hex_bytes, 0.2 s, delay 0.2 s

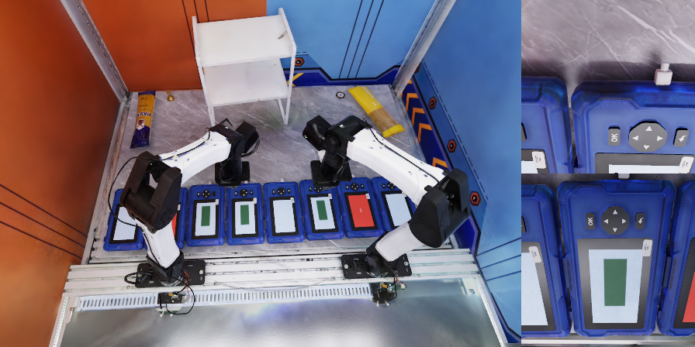R 189 758 393, 1 100 -2, 100 -1 5, 0. L -84 831 432, -1 100 -1, 100 1 7, 0. Camera 912, 0 87 50, 100 0 0

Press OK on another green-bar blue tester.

800800800800800800FFF7D57E68847FC7FF809FFF
